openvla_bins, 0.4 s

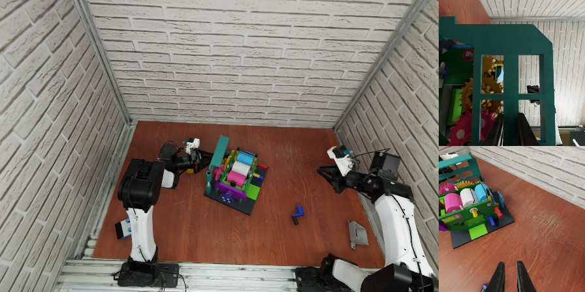R 361 86 777, -54 -19 82, 78 -48 40, 15. L -26 47 909, 97 -17 17, 3 -61 -79, 16. Camera 905, 4 -61 -79

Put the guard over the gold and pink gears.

128 128 128 128 128 128 40 127 138 142 129 127 127 0
